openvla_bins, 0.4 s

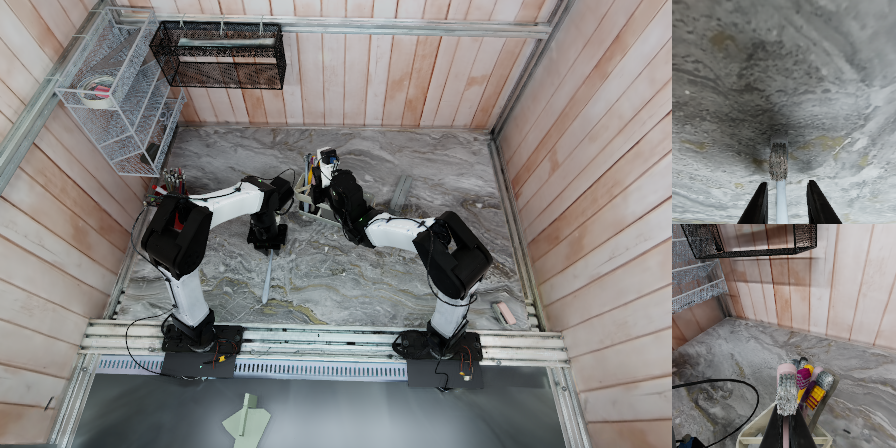R -53 -142 962, -48 -66 58, 88 -34 33, 6. L -183 80 1037, 1 64 77, 100 3 -3, 27. Camera 961, 0 -50 -87

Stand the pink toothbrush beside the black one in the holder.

128 133 136 127 129 126 0 128 130 131 127 128 128 74
